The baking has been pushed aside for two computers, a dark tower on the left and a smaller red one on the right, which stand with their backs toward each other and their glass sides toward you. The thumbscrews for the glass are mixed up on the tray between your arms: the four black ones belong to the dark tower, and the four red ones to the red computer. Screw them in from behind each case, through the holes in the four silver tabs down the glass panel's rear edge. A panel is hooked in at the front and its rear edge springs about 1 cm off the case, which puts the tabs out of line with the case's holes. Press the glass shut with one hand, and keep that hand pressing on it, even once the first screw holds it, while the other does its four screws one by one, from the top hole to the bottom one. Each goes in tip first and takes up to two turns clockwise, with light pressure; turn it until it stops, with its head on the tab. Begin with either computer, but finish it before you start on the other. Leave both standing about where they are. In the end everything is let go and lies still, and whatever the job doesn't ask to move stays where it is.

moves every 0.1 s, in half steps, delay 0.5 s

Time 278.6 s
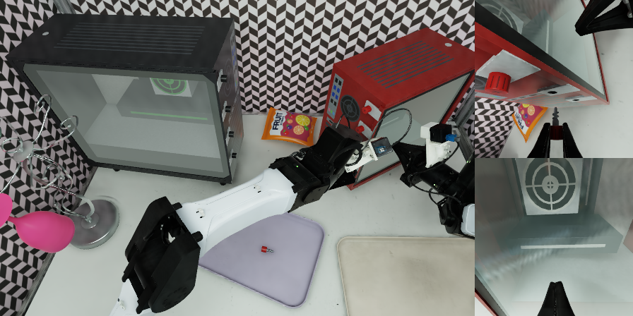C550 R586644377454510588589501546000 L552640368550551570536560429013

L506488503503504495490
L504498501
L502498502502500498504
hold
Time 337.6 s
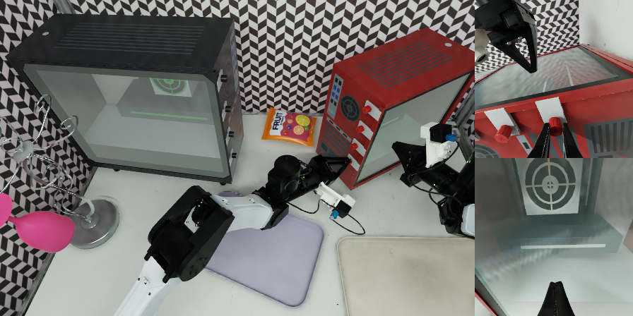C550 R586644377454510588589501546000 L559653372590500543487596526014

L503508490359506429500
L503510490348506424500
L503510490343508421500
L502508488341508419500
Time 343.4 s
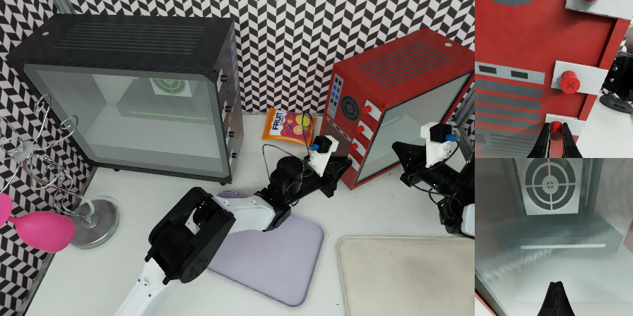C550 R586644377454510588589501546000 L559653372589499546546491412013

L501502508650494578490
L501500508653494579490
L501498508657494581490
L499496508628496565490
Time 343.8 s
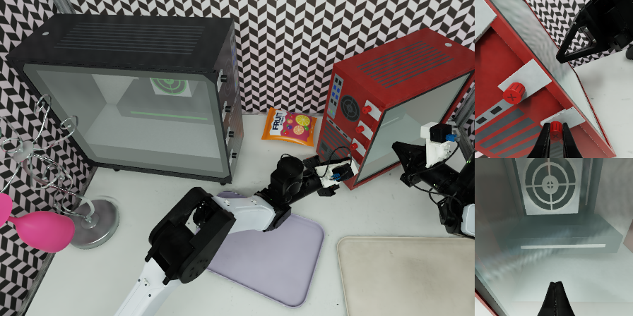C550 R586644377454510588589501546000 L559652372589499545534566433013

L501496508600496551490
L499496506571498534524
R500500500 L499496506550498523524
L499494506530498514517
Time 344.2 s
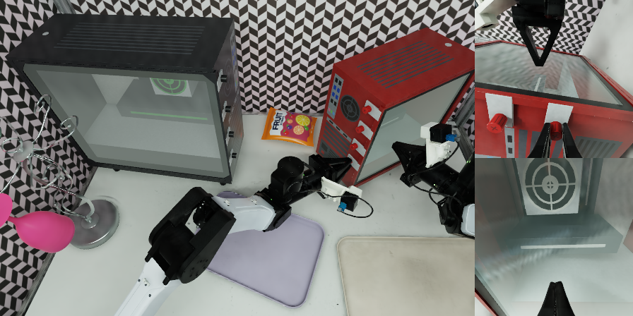C550 R586644377454510588589501546000 L560653372590501545504599490013

L497494506515498506500
L499494506508498501500
L499494506
L499496506
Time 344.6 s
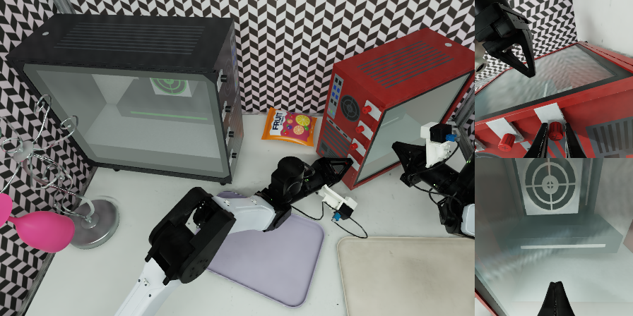C550 R586644377454510588589501546000 L560653372589502545482593532027

L499494506
L499494504
L499496504
L501496504
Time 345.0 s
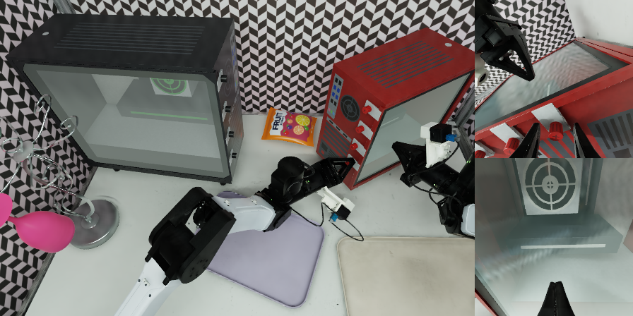C550 R586644377454510588589501546000 L560653372589502545478588541035

hold
hold
L500508500
L500510500
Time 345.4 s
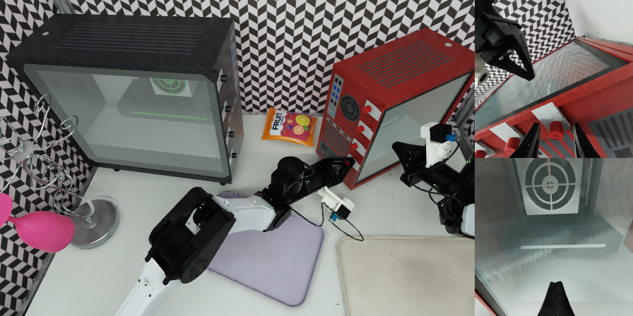C550 R586644377454510588589501546000 L560653372589501545478588542035

L500510500
L500510498455502480508
L498510498413504458508
R508502485 L498510498380504440500
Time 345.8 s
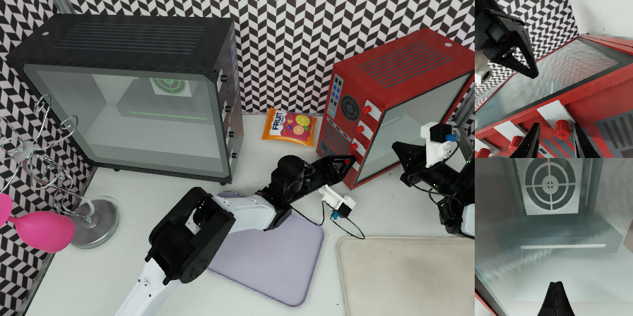C550 R586644377454510588589501546000 L560651372589499545479588543035

R516500469 L497510496363504432500
R524502452 L484510490398498448495
R531500435 L469510482435490467495
R536490426 L455508466466482485500
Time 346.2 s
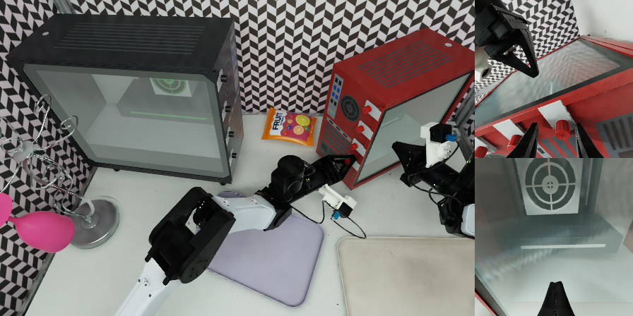C550 R586644377454510588589501546000 L560651372589499545483592534041

R532472425510496497500 L451486452484478490500
R519468433511492494500 L475454439499478490500
R510470440511490494500 L497440434505478489500
R502474453511490494500 L505446449507482491500
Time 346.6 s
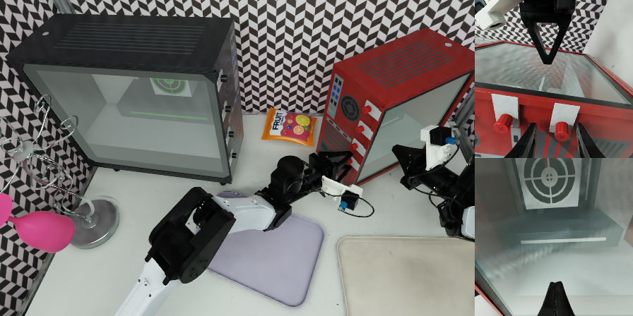C550 R587647375456513589590504544000 L559653372589500546510598481040

R497476462509490495500 L502464457503484495500
R494476471509492495500 L494478473502484498500
R494476473509492495500 L492484475500484500500
R496478474509494495500 L493482479502486500500
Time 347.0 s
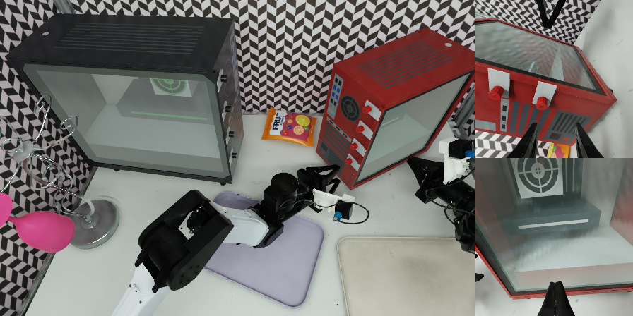C550 R594647367458513590591506541000 L552656365583504555515595471039

R496480474507494495500 L497480476502488498500
R497480480508494497500 L498480474502490498500
R498484488506496497500 L497482478502488500500
R497496494 L495482478502488500500
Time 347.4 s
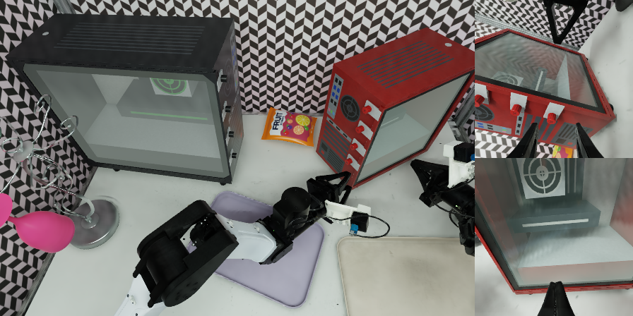C550 R594647365457513589590505543000 L555652357580501560519595474039

R500504498 L495480478502486500500
R500504500 L494482483502490500500
L492484489502494500500
L491488495
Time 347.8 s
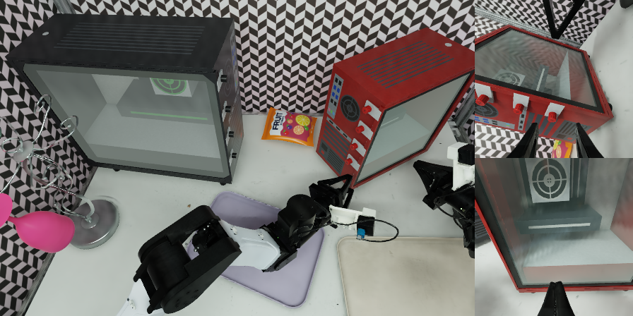C550 R594644362455511589589502545000 L556651355576501565520595475039

L489488495
L491488495
L491488495
L495488495
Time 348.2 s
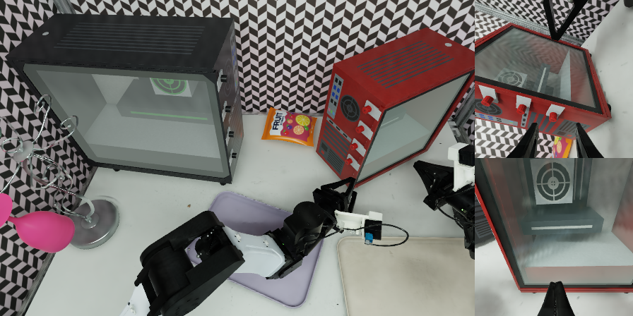C550 R594643361454510588589501546000 L557650352573500569522595476039

L497490496
L500494498
hold
L500504498
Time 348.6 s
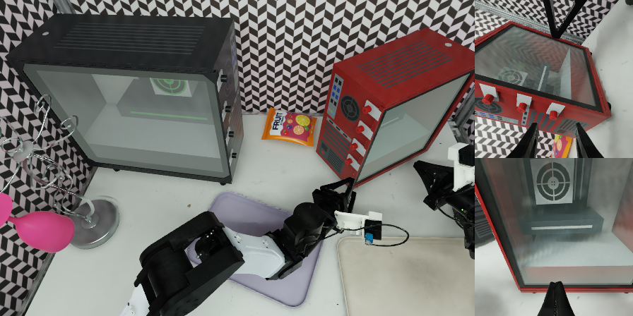C550 R594644361454510588589501546000 L556650352572501570522595476039

L500504498
hold
hold
hold
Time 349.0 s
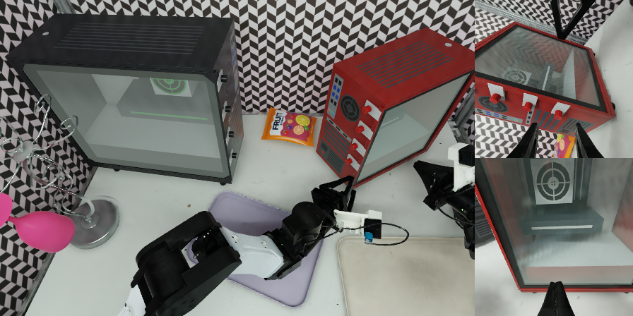C550 R594644361454510588589502546000 L555648352572499570523595477039

R500502500500500500540
R500500500500500500540
R500500500500500500530
R500500500500500500506
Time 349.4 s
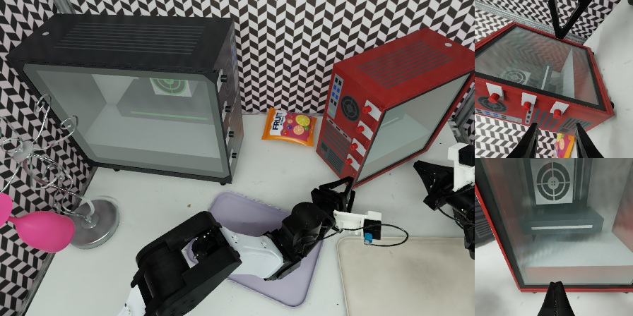C550 R594644361454510588589502546000 L555648352572500570522595477039

hold
hold
hold
hold
hold
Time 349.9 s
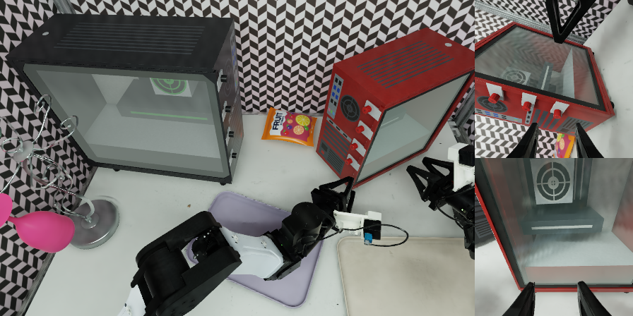C550 R594644361454510588589502546044 L555648352572500570522595477039

hold
hold
hold
hold
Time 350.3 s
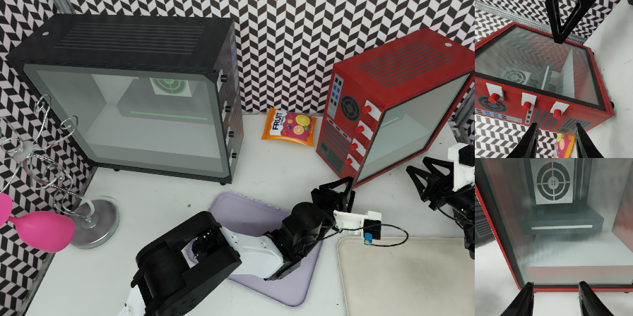C550 R594644361454510588589502546045 L555648352572500570522595477039

hold
hold
hold
hold
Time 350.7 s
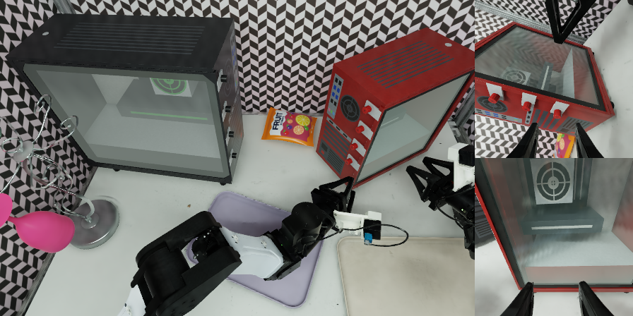C550 R594644361454510588589502546045 L555648352572500570522595477039

hold
hold
hold
hold
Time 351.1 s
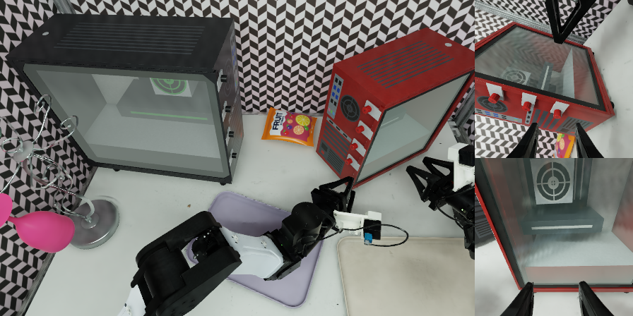C550 R594644361454510588589502546045 L555648352572500570522595477039

done
